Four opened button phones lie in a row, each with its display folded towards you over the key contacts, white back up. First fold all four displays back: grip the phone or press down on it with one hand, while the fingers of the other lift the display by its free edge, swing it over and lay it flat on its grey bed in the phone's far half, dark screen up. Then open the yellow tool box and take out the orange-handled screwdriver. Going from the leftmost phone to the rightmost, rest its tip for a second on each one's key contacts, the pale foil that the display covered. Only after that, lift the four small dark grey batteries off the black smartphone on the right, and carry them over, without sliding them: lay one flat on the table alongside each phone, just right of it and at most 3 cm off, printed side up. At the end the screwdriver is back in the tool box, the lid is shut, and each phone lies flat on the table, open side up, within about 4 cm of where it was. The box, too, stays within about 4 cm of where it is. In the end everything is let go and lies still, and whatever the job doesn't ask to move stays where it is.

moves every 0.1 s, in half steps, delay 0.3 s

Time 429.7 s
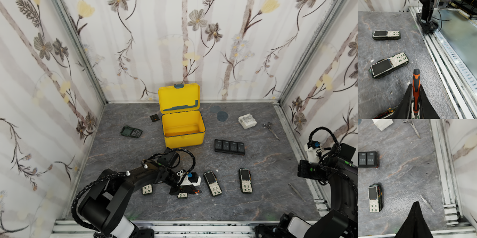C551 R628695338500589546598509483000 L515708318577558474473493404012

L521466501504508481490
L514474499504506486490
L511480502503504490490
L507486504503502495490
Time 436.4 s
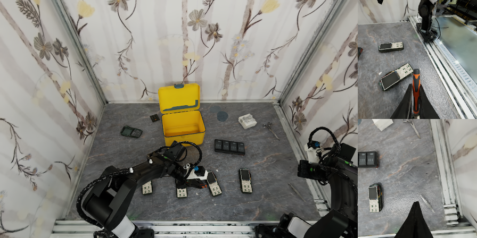C551 R628695338500589546598509483000 L524700321578555470466496406012

L589442504503514476490
L593438504504516474490
L592438502504516474490
L599438501502518473490
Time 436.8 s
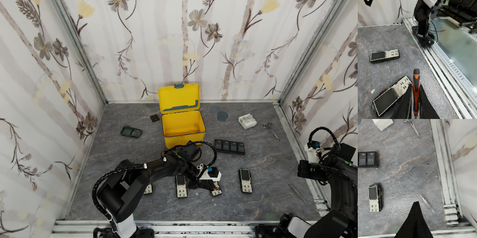C551 R628695338500589546598509483000 L536700319575554461459492409012

L578440498502516473490
L558450500501512475490
L547458500501510475490
L547462500501510475490
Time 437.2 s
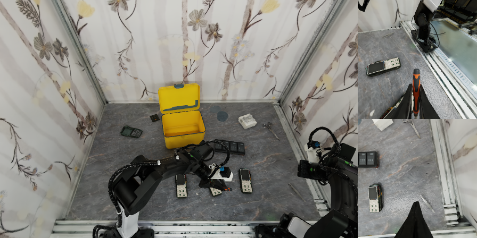C551 R628695338500589546598509483000 L547701319573553457454493412012

L545458499503510476490
L539452500504510474490
L536448503504510474490
L532450505504508474490
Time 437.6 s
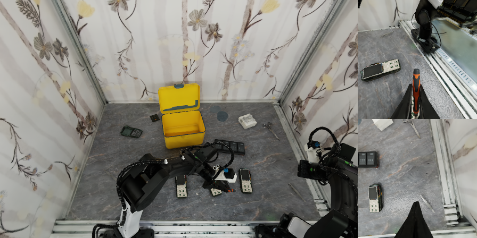C551 R628695338500589546598509483000 L550705318573553456453492412012

L530456504503508476490
L530458501503508476490
L528458500503508476490
L524454498502508478490
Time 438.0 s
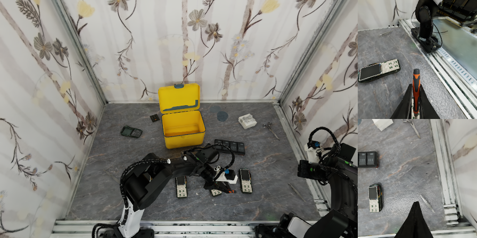C551 R628695338500589546598509483000 L551707318573552455452492413012

L523452497502508478490
L522452494501508479490
L519454495500508481490
L519454492500508481490
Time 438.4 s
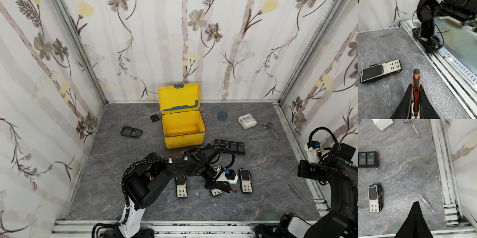C551 R628695338500589546598509483000 L552707319574552456452494412012

L517456494499508483490
L515460495498508485490
L511466497500506488490
L509474501501504491490
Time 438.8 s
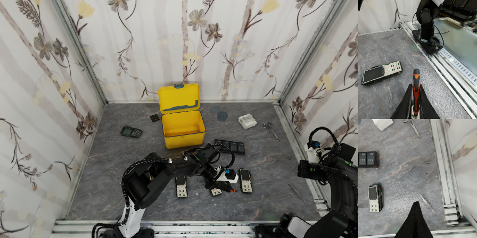C551 R628695338500589546598509483000 L553706319575550456451496413012

L505484503
L502490501
L501494503
hold
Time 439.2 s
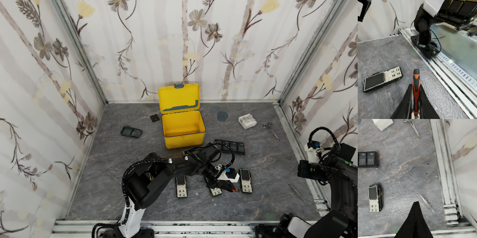C551 R628695338500589546598509483000 L555703318576545453448497414012

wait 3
L499512502
L497522501
L497524501
L497532501
L496540500
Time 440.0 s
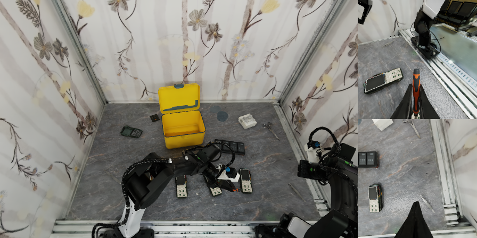C551 R628695338500589546598509483000 L555702318576544452448498415012

L492546498
L490554497497498505490
L490562494496498507490
L489560496495498509490
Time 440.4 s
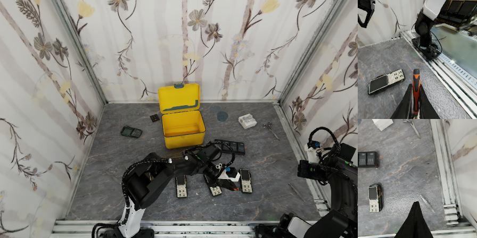C551 R628695338500589546598509483000 L556701319577543453448501415012

L490556497495498509490
L490552497495498509490
L490550497495498509490
L489550496495498509490
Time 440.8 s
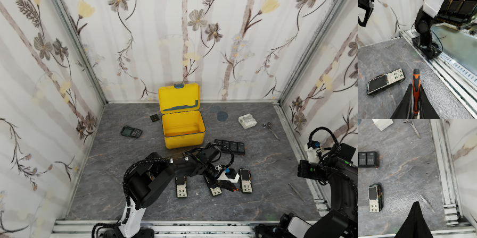C551 R628695338500589546598509483000 L556703319578543454448502415012

L489550496494498510490
L487548495494498510490
L489548496494498510490
L490542494495498509490
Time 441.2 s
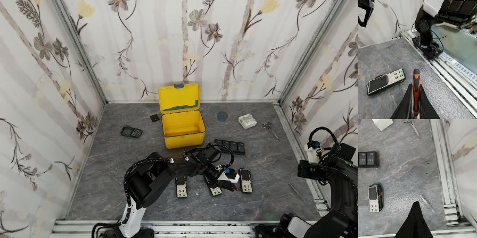C551 R628695338500589546598509483000 L556704319578542454448503415012

L494524499499498506490
L496512502
L497512501
L497510501
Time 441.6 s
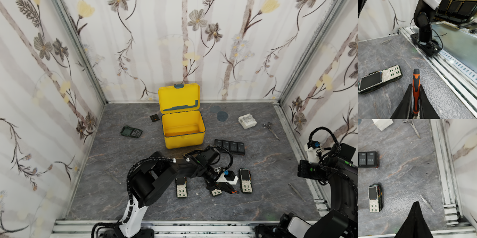C551 R628695338500589546598509483000 L555708318577543453448499415012

L497510501
L497510501
L497510501
L497510501
L497510501
L497508501
L497508501
L497508501
L497508501
L497508501
L497506501
L497506501
L497506501
L497506501
L498506499
L498504499
L498504499
L499504502
L499504502
L497504501
L498504499
L498504499
L498504499
L498504499
L498508499
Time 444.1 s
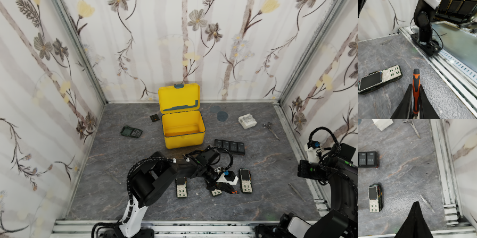C551 R628695338500589546598509483000 L555709318577544453448500415012

L498510499
L497510501
L498512499
L497512498
L497512498
L497512498
L497512498
L497512498
L497512498
L497512498
L497510498
L497510498
L497510498
L497512498
L497510498
L497510498
L497512498
L497510498
L497510498
L497510498
L497510498
L498508499
L500504500
L506496506
L511486509
L517474515
L522462518
L520446517
L519430516502502492490
L517408510501504487490
L522386506501506482490
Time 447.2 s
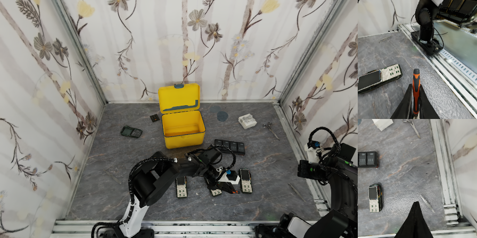C551 R628695338500589546598509483000 L556709319574547453449495414012

L551378505502504478490
L579374505505502475490
L583378505504500474490
L595396496501500475490
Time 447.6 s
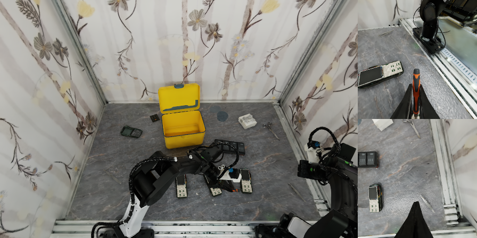C551 R628695338500589546598509483000 L556708321572552454451491413012

L600420497499500478490
L611432501498498480490
L592430502499500478490
L592422502501498475490
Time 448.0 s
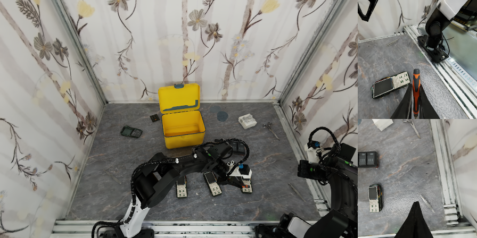C551 R628695338500589546598509483000 L566701322574552457453495412012

L592416502501498475490
L600414504502500473490
L584414499500502472490
L566428495499504474490
